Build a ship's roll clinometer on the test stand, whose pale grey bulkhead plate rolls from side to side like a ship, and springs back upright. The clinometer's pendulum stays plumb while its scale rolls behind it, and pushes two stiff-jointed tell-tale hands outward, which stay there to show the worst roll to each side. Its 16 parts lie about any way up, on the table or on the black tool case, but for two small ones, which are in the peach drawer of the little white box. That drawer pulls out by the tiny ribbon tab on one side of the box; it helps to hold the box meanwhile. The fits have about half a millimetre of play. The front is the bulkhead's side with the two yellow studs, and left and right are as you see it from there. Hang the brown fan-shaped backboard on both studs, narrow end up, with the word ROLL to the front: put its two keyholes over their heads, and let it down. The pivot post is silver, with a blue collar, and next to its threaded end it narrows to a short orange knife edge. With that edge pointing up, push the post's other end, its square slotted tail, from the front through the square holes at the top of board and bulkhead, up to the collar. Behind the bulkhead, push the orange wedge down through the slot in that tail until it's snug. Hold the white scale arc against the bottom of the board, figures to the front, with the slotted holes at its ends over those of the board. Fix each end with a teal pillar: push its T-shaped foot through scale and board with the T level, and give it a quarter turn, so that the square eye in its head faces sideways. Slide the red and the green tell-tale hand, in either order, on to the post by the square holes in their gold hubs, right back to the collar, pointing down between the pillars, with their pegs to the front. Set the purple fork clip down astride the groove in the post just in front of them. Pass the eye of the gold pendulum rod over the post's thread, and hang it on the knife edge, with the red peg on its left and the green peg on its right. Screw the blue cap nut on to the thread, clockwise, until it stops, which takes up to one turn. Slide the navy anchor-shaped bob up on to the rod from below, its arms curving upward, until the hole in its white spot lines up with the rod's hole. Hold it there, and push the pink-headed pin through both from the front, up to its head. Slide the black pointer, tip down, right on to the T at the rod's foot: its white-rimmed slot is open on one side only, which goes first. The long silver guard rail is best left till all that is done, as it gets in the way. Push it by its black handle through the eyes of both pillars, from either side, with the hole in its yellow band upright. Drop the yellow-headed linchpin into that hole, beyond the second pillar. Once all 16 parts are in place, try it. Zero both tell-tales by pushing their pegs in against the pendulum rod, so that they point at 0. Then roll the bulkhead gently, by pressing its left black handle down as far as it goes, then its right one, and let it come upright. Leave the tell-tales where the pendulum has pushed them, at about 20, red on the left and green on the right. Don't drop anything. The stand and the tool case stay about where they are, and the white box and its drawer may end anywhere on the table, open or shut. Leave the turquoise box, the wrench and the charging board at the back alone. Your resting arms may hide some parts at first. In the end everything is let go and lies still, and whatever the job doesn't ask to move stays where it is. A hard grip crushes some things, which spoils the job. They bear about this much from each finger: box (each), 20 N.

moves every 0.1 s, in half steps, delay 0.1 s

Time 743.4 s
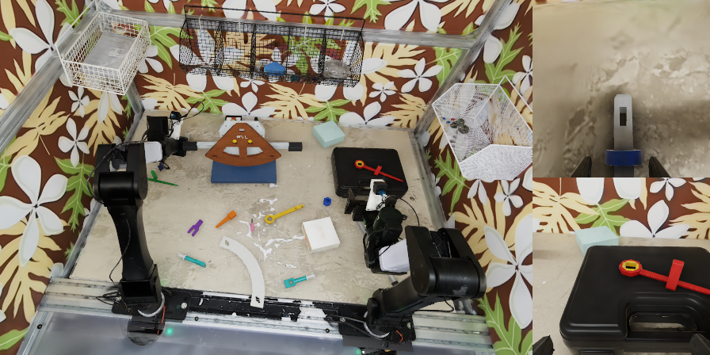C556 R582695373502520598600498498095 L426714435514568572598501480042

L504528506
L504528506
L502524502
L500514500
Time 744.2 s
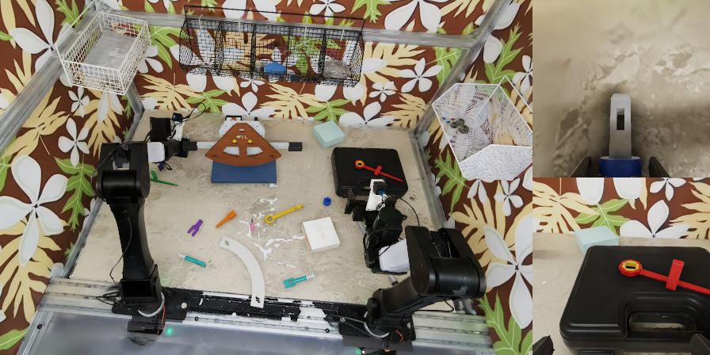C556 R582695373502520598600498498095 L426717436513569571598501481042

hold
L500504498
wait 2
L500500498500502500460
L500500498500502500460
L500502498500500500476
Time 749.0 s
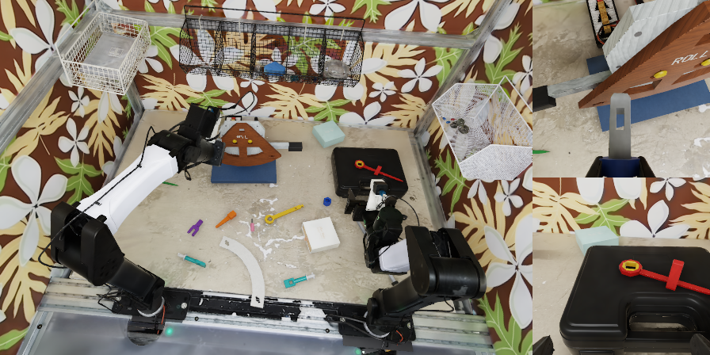C556 R582695373502520598600498498095 L470666387514576564597502476026

L534480497510466497490
L526486500508462497490
L532482503510462497490
L534482501510468497490
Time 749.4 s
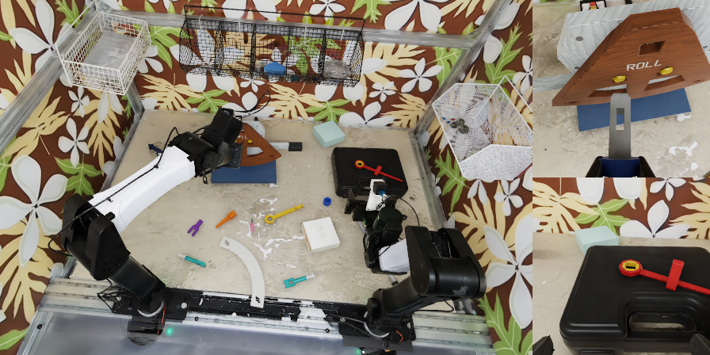C556 R582695373502520598600498498095 L480667385509574566599501485026

L510480503510472499490
L499478510510474499490
L497478514510476499490
L501478516510478499490
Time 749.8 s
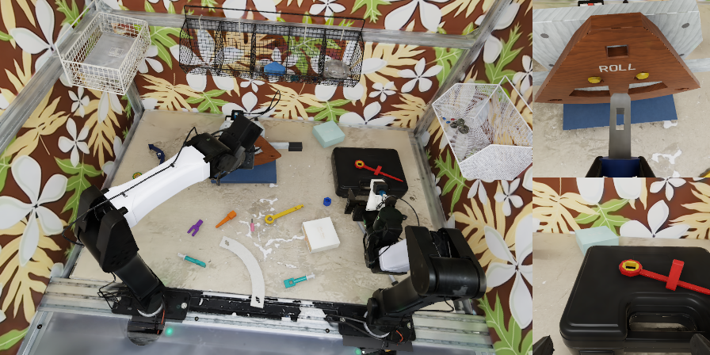C556 R582695373502520598600498498095 L484666386505573568600499493026

L503482514508482501490
L497482510506484504490
L489482513506486504490
L483480515506488504490
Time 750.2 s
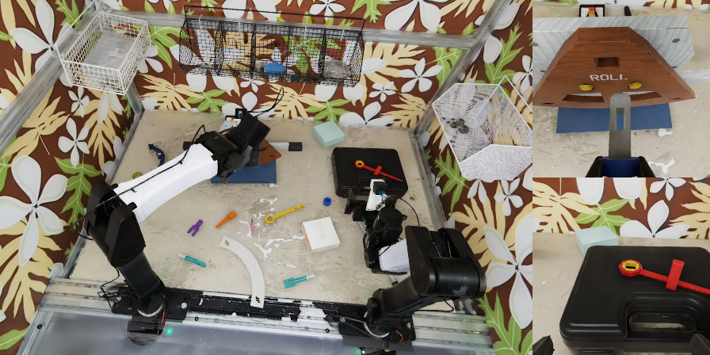C556 R582695373502520598600498498095 L487666388504572569600498497026

L480482520506488504490
L481482518506488504490
L483482513506490504490
L481482512506490504490
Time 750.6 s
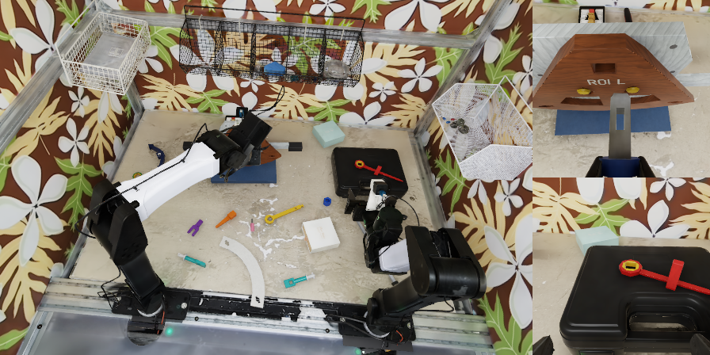C556 R582695373502520598600498498095 L487667388503572569600498497026

L481480512506490504490
L481480512506490504490
L481480510506490504490
L483484507504492504490
L486492503502494504490
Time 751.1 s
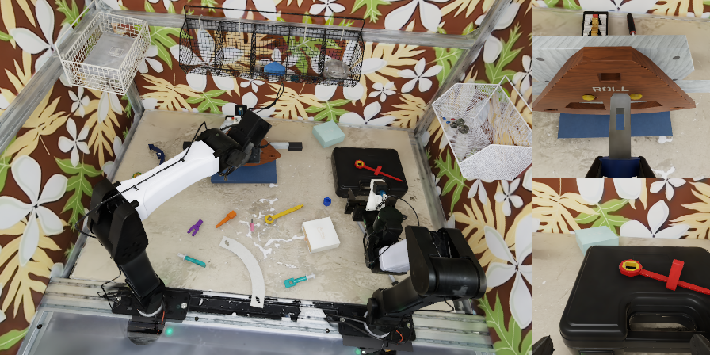C556 R582695373502520598600498498095 L486664390501570571600499499026

L492498501
hold
hold
hold
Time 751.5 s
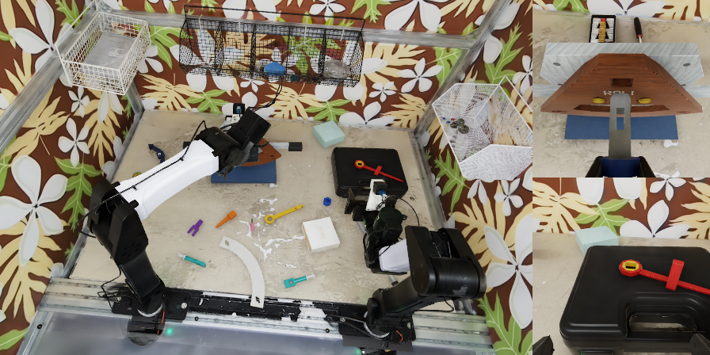C556 R582695373502520598600498498095 L485664390499570571600501501026

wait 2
L502500504
L502500506498500498490
L503500508
L503500508496500498490
L502502504
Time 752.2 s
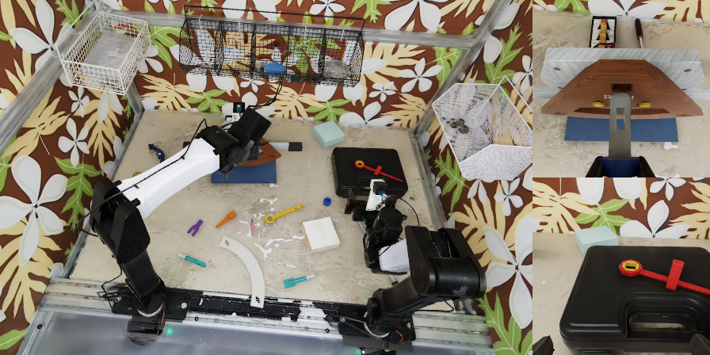C556 R582695373502520598600498498095 L485664391498570571600501502026

L502504500
L504504496
L504504496
L504504496
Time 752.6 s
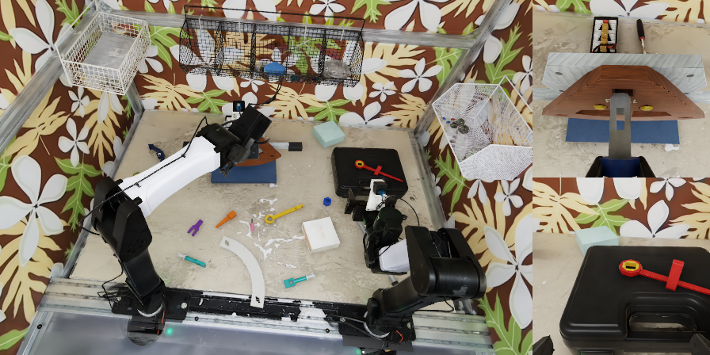C556 R582695373502520598600498498095 L485664391497571571600501503026

L504504498
L504502498
hold
hold
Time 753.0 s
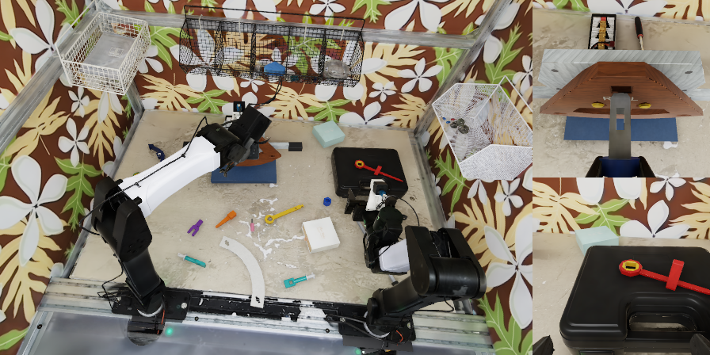C556 R582695373502520598600498498095 L485664391499571570600500502026

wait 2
L500500502
hold
L500500506
L501500510
L501500512500502500490
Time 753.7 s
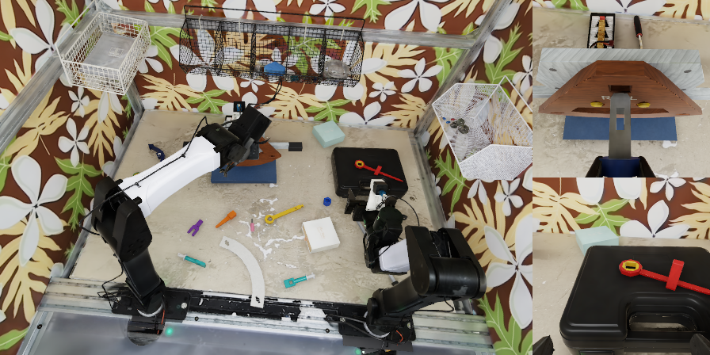C556 R582695373502520598600498498095 L485664391499572570600500502026

L501500514
L503498510
L503498510
L503498510
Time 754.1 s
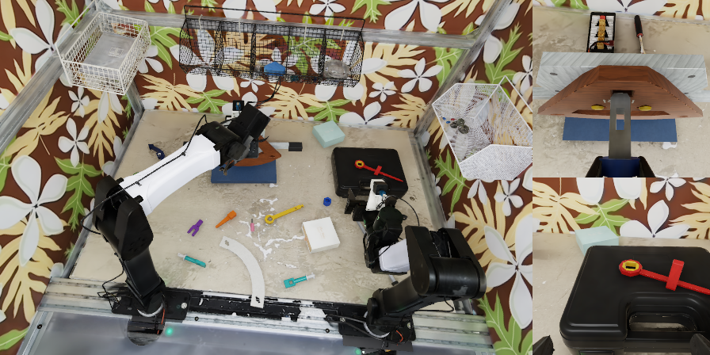C556 R582695373502520598600498498095 L485664392499572569600499502026

L503498510
L503498510
L503498510
L503498510
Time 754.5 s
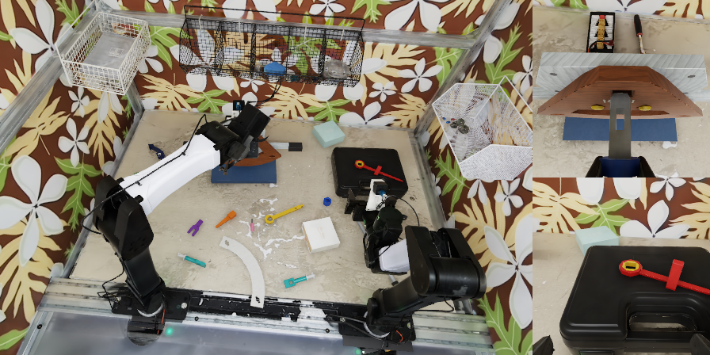C556 R582695373502520598600498498095 L485664392499573569600500501026

L503498510
L503498510
L503498510
L503498510
